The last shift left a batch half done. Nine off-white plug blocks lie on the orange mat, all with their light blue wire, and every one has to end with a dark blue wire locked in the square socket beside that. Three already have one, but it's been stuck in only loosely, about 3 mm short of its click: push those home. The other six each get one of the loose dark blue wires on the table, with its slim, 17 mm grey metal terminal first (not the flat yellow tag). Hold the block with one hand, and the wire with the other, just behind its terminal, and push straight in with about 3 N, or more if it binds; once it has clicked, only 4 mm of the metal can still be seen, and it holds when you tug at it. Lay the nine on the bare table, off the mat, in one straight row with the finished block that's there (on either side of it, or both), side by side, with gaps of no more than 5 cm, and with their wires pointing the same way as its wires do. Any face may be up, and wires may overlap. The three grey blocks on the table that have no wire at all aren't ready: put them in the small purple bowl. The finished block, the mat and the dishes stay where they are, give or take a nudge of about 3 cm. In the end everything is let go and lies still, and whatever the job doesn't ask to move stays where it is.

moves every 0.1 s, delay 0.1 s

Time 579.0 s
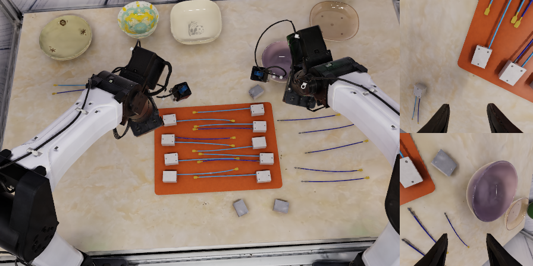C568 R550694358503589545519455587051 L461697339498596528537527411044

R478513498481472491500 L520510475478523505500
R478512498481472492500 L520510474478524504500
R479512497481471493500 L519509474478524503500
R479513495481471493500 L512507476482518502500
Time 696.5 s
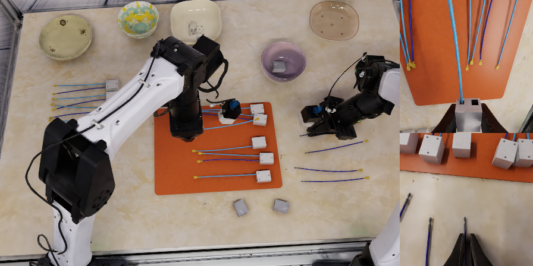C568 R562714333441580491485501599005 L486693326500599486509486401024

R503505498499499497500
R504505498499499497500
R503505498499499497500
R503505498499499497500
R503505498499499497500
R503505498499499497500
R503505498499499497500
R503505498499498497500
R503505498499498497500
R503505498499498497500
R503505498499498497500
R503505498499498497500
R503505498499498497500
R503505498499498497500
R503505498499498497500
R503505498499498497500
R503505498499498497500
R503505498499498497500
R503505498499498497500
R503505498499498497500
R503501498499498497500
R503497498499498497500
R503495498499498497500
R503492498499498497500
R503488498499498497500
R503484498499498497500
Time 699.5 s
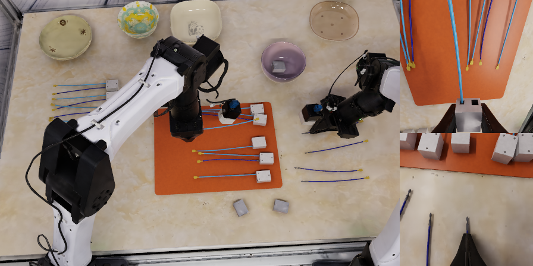C568 R563713334444582489485502599001 L486693326500599486509486401024

R484463494508499502500
R471462491516500504500
R459462489523500505500
R454461497529500507500
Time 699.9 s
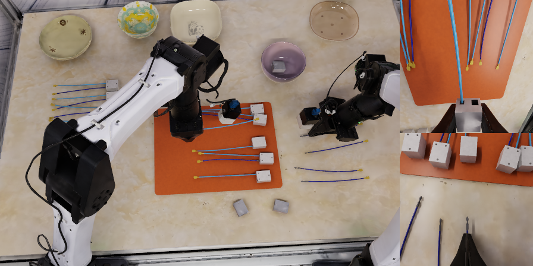C568 R560710329445583492484499599001 L486693326500599486509486401025

R454463505532501508500
R454465508532502508500
R454464510533502508500
R454463511533502509500
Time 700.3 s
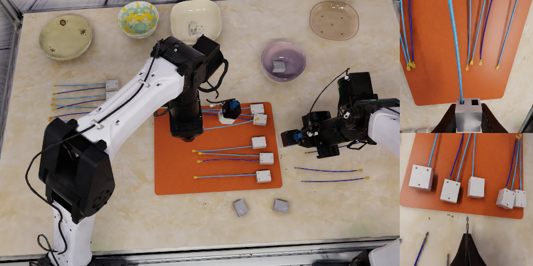C568 R546706323442581511484475595001 L486693326500599486509486401024

R455462511533502508500
R457461513534503507500
R457460513535504507500
R458458513535505507500
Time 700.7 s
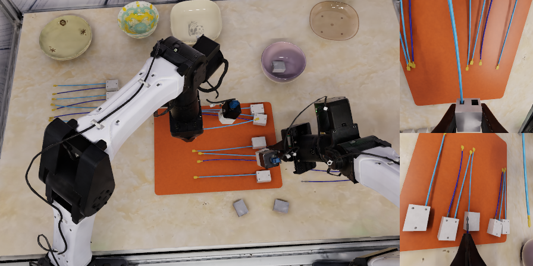C568 R532703319437572529484452586001 L486693326500599486509486401024

R458456513536506507500
R458454514536507507500
R459452514537508508500
R462451514536508509500
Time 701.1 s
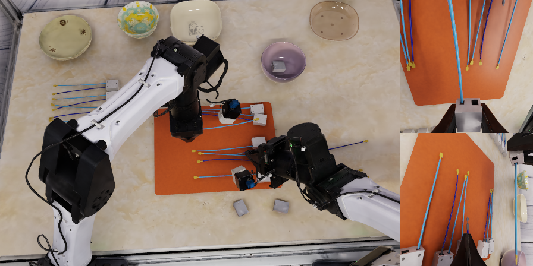C568 R519701316436562546484431571001 L486693326500599486509486401025

R473454516529508509500
R479463523521507508500
R483468526514506508500
R481474525511504507500
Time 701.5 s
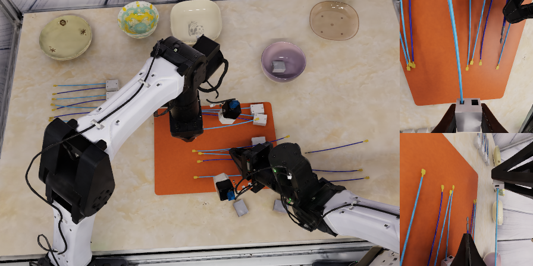C568 R511698317437550559488418556001 L486693326500599486509486401024

R478471522510502507500
R479468519510501508500
R481469516509500507500
R483471515508500507500
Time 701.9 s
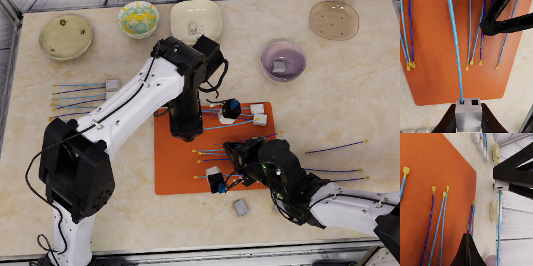C568 R507699321438548562489417555001 L486693326500599486509486401025

R485472512508500507500
R484471510508500507500
R483470508507500506500
R482469508507500506500
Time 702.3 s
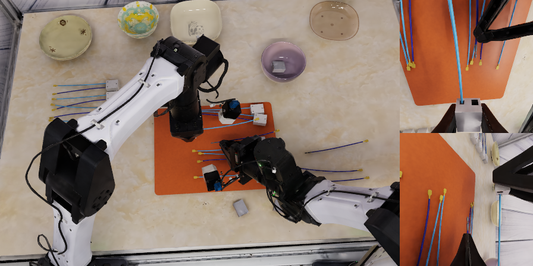C568 R505700322438548562490417554001 L486693326500599486509486401025

R485470508507500506500
R489474507506500506500
R491476507506500505500
R491475507506500505500
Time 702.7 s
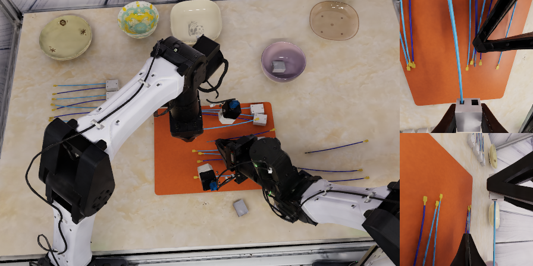C568 R503699322437547562490416553001 L486693326500599486509486401024

R491474507506500505500
R491473507506500506500
R492476506506500505500
R495480504505500504500
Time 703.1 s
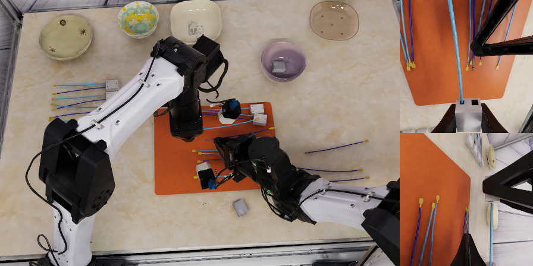C568 R502697323437545563492415552001 L486693326500599486509486401024

R497484502503500503500
R498489501502500502500
R499495501
hold
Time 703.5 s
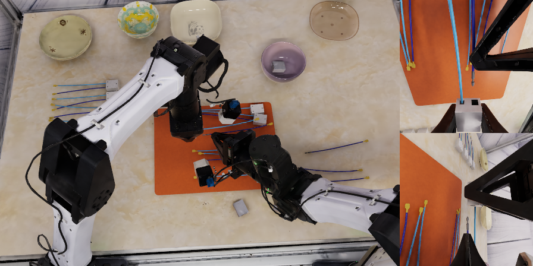C568 R501692324435540565495413549001 L486693326500599486509486401025

R501503499
R501503499
R501503499
R501503499
R501503499
R501502499
R501503499
R501502499
R501502499
R501502499 L502502500
R501502499 L504504500
R501502499 L506506501
R501502499 L507507501
R501502499 L506506501
L505504502
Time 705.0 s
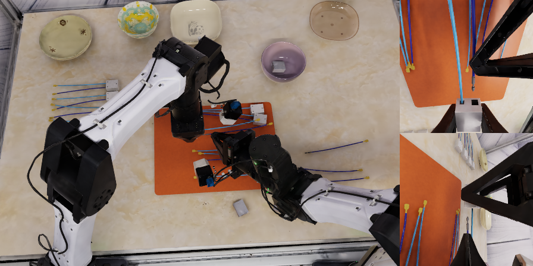C568 R501692324435540565495413549001 L487694325500599486509486401025

L504502502
L503501502
L503502501
L503502501
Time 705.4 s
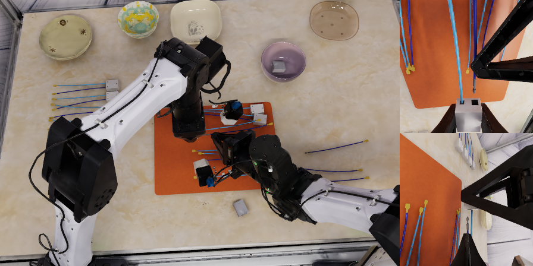C568 R501692324435541565494413549001 L487695326500599486509486401025

L502502501
L502501500
hold
hold
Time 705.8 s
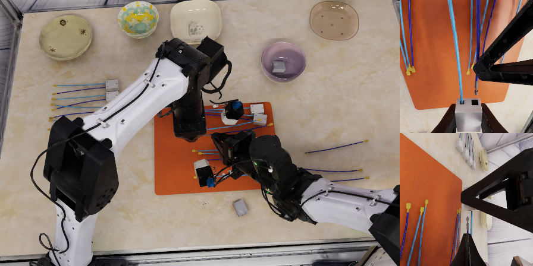C568 R501692324436541565494413549001 L488695326500599486509486401025

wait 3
L502501500
L503503499
L506503500
L508503499
L506502500
L503501499
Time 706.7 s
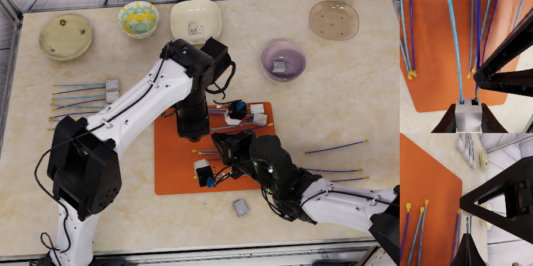C568 R501692324436541565494413549001 L490696326500599487509487401024

hold
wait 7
R497500500
R494500500
R491500500
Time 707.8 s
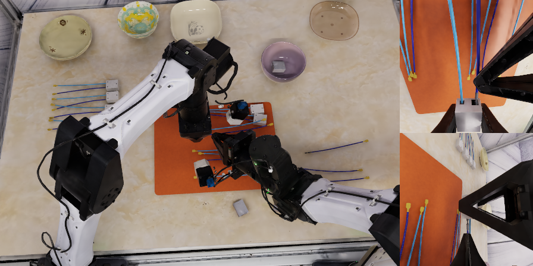C568 R501692324436541565494413549001 L490696326500599487509487401025

R489500500
R488498500500498501500 L504500501500500498490
R486496499501497502500 L509500503501500496490
R484494498501495503500 L513499504502501494490
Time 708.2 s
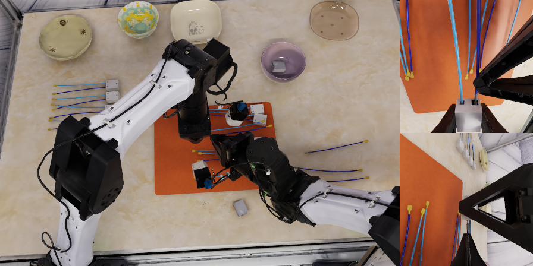C568 R500692323436541565494413549001 L490696325500599485509485402025

R482493497501494504500 L516500506503501493490
R482493497501494504500 L516500506503501493490
R482493497501494504500 L516500506503501493490
R482493498501494504500 L515500506503501493490
R482493498501494504500 L515500506503501493490
R482493498501494504500 L516500506503501493490
R484492497501494504500 L514499505502501494490
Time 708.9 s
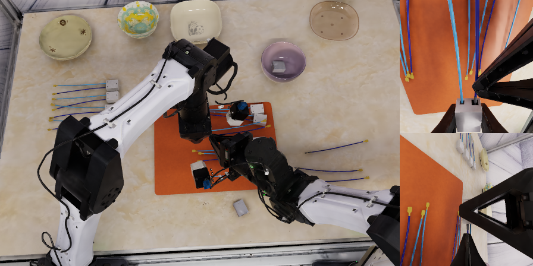C568 R499693323436541565494413549001 L490696326501599485509485402024

R491494498501496503500 L509499503502501496490
R494495499501498502500 L505499502501500498490
R497496501 L502498501501500499490
R499497502501500501500 L499499501501500500490
R501498503 L496499500500500502490
R503499504501502500500 L494499499
R504500504 L492499499500500503490
R504500504 L493499499500500503490
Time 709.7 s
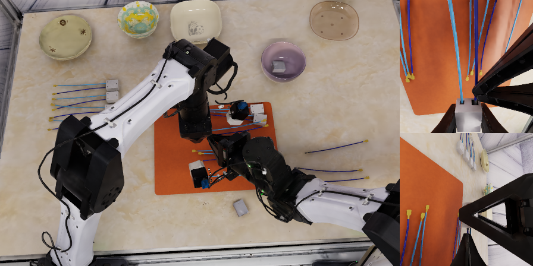C568 R499693323436541565494413549001 L490696326500599485509485402024

R504500504 L493499499500500503490
R504500504 L493499499
R504500503 L494499500
R504500503 L494499500
R504500503 L494499499
R504500503 L494499499
R504500503 L494499499
R504500503 L494499499
R504500503 L494499499
R503500502 L495499499
R502500501 L495499499
R502500501 L495499499
R502500501 L495499499
R502500501 L495499499
R502500501 L496499498
L496499498
L497499498
R502500501 L497500498
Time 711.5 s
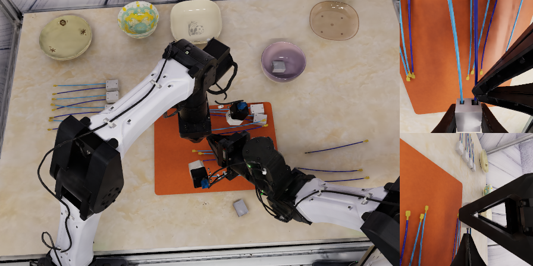C568 R498693323435540565495413549001 L490696326500599486509486401025

R502501501 L497500498
R502501500 L497500498
R502501500 L497500499
L498500498
L498500498
R502501500 L498500498
L498500498
L498500498
L498500498
L498500498
R500500500500500499514 L500500499
R498499499500499500513 L503500499499500499490
R498499499500499500509 L503500499
